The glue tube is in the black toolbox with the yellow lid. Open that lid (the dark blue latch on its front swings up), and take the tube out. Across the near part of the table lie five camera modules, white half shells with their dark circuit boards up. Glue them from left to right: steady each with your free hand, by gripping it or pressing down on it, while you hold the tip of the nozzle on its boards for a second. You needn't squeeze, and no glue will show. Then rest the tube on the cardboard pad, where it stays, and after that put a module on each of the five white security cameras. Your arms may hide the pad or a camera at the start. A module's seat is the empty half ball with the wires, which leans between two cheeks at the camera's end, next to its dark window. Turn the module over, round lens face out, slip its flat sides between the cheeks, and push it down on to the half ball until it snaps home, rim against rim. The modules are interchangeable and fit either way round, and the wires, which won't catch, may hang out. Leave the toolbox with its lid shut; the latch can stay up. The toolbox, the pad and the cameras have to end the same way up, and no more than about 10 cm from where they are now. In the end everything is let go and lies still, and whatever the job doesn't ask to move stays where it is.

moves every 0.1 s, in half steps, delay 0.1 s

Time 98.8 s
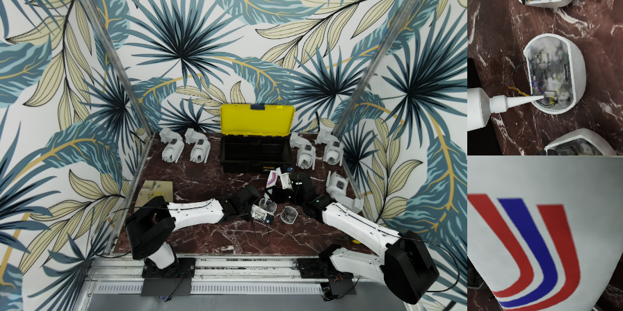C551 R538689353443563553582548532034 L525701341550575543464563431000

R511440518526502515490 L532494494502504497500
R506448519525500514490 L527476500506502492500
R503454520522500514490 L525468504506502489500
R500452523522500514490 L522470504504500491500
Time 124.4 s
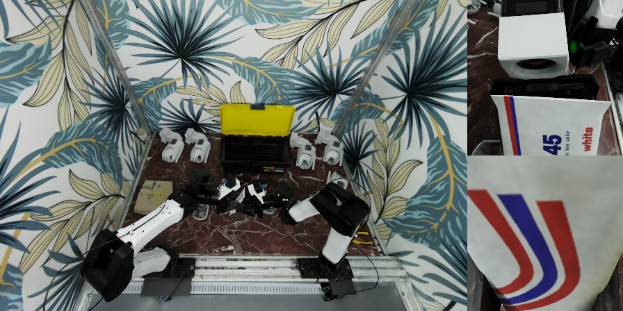C551 R500682331401502484485519597034 L507674333592539506512486402039

L501498498498500499461
L501498498500500500461
hold
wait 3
R499500502498500499514
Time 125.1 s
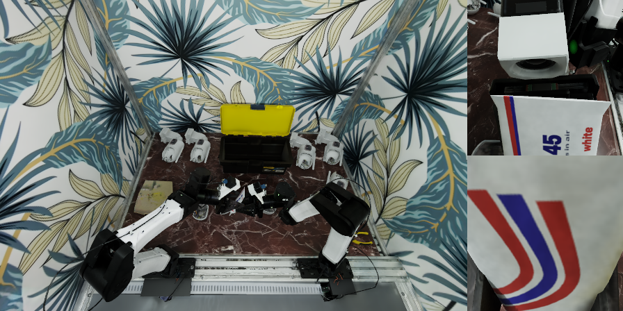C551 R500682331401502484485519597034 L507674333592539506512486402039

R499500502500500500509
R499500502500500500506
L496498505
L496498505
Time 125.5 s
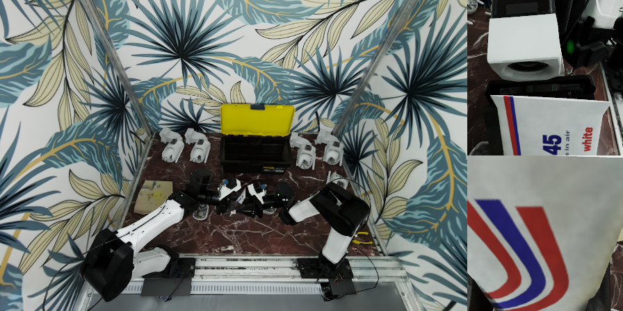C551 R500682331401503484485519597043 L508674332592539505511486402039

L496498505
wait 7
R501498496500496500538 L498504493498504499490
R502498491500494500537 L496508485496508502490
R526492499499496502520 L473498482499506502490
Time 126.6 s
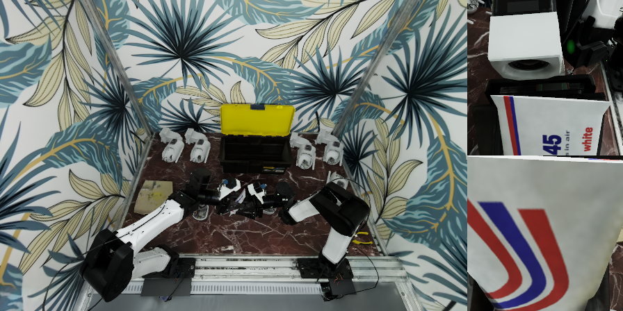C551 R500681331401502484485519597069 L508675332592539505512486402039

R550486507496500502500 L450484480502506501490
R561486515483506500500 L434486488501504508490
R559486511473510500500 L432500491498506516490
R545480506464510501500 L435512497495510524490
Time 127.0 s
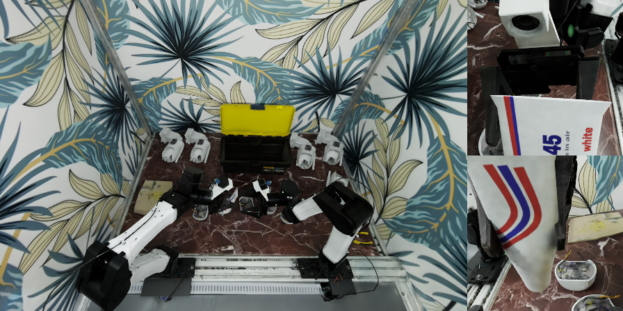C551 R506682335401503488489524596079 L499673333590542509516487402039

R540482507458510499500 L435522497493510530490
R537482510454512501500 L435528497490510533490
R538484513452512501500 L434532495489510534490
R536490512447512501500 L431534499490508537490
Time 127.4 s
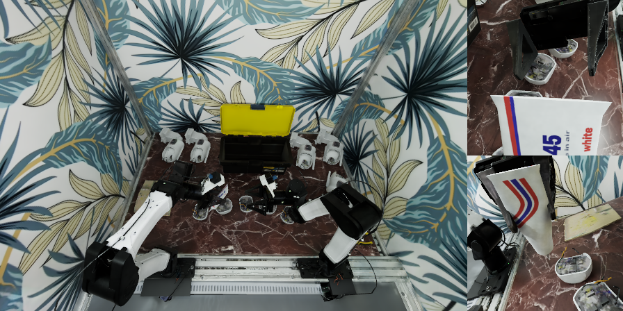C551 R512680338400501494495543590079 L488674337584554510519489402039

R536486515449514502500 L430536500491508538490
R536484515449514504500 L428536499491508538490
R536488515448516503500 L426534502491506538490
R535492516446516505500 L426534502490506540490
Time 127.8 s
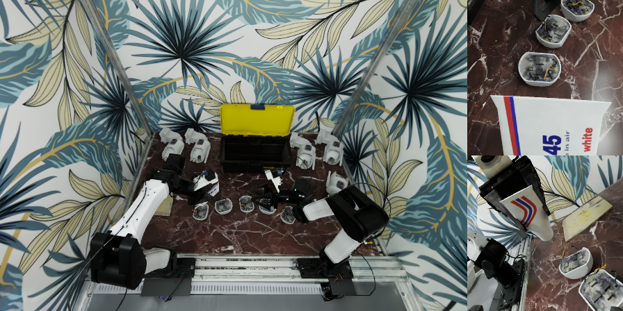C551 R517678342400500502501564576079 L477677341572568510522491403039

R535490516446516505500 L428534503490506540490
R536490519447518508500 L428534503490506540490
R536490519447518508500 L426536505488504539490
R536492519446518509500 L426536505490504537490
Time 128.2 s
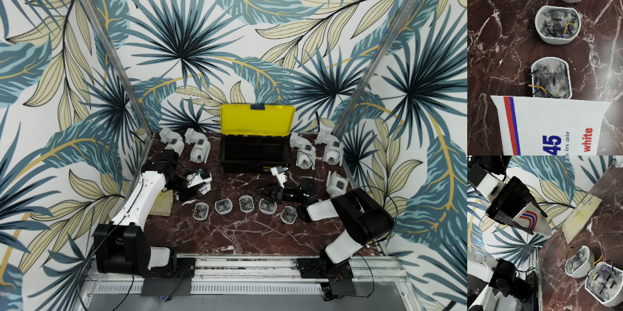C551 R522677346401499510505582557079 L466681344558581510524495403039

R536492519447518511500 L427536508490504537490
R536492519448518513500 L428536509489504534490
R536492519448518513500 L428536509490504533490
R536490519449518514500 L428538509489504532490
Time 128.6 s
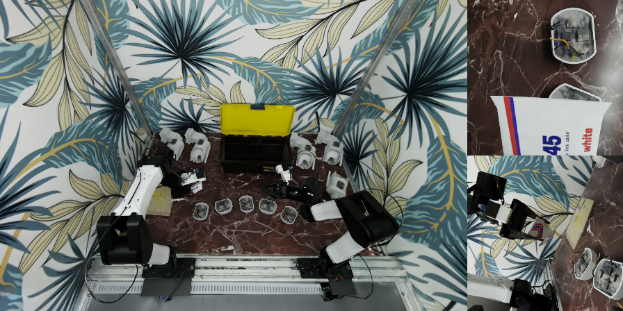C551 R527677350402499519505594533079 L454685348543590510526498404039

R536488519449518514500 L428538509490504530490
R537492518454518515500 L430538510490504530490
R537496518458516513500 L429540512490502530490
R526500509470512510500 L429540515491502528490
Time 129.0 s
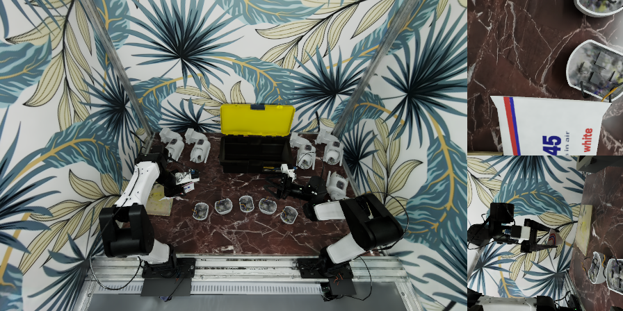C551 R532675355404498528501599510079 L443690351529595508528500404039

R514502501481508506500 L428540516493502530490
R506500495490504503500 L428540516493504530490
R505498494 L430540517493504530490
R506496492 L430540517492504531490
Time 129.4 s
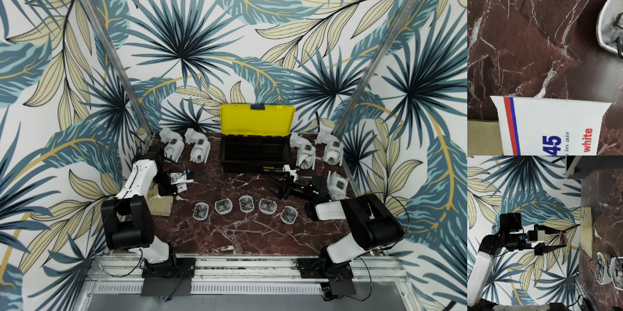C551 R534676356405499532498600498079 L433695354515599507529503404039

R506494492 L430540517493502530490
R506494492 L449528512493502522490
R505496494 L453526510493502520490
L458526509492504517490
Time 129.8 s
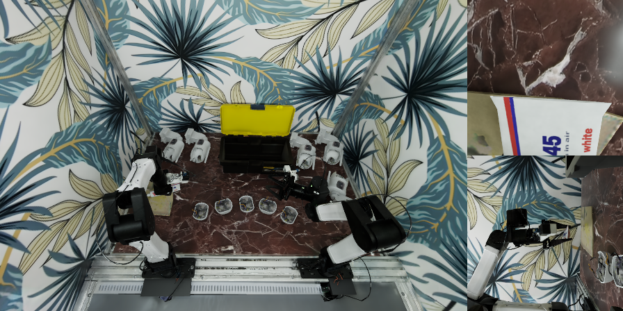C551 R534676355405499532498600498079 L423700357502600507530506405039

L460526507492502517490
L466524505492502514490
L472522501492502511490
L476522499490502510490
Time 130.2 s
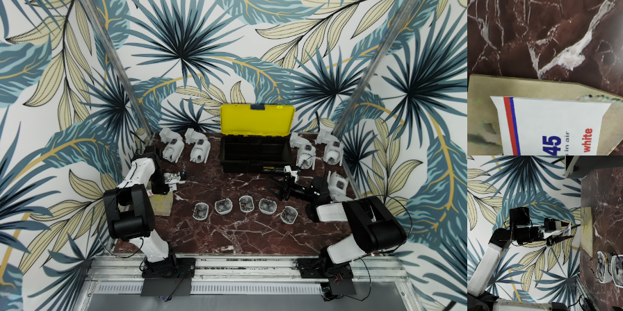C551 R534676355406499533498600498079 L418702359495600507530508405039

L478522496490502507490
L481522496490502507490
L482520497490502507490
L482522497488502506490
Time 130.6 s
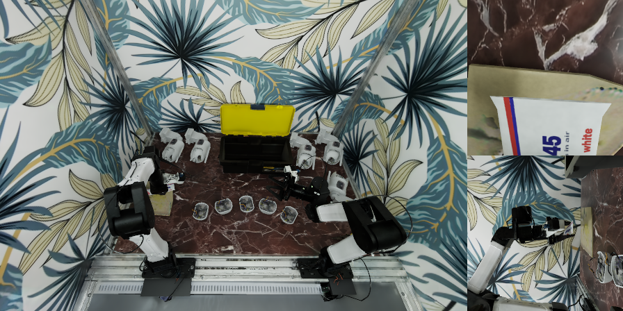C551 R534676355406499533498600498079 L415704359491599506530508405039

L486520495489502504490
L489514494490502503490
L493510492492504501490
L496510492492504501490
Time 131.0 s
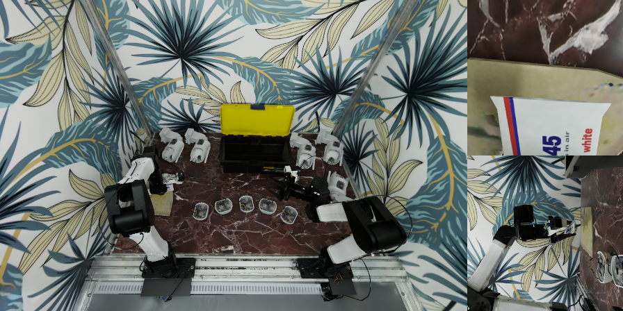C551 R534676355406499533498600498079 L413705360489599505530508405039

L499510492492504501490
L499510492492502501490
L500510493493502500490
L502508491493502500490
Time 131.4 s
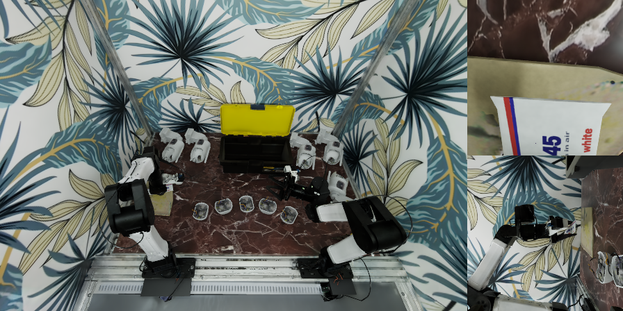C551 R534676355406499533498600498079 L412706360488599504529507405039

L503504492
L502500494
L502500497
hold
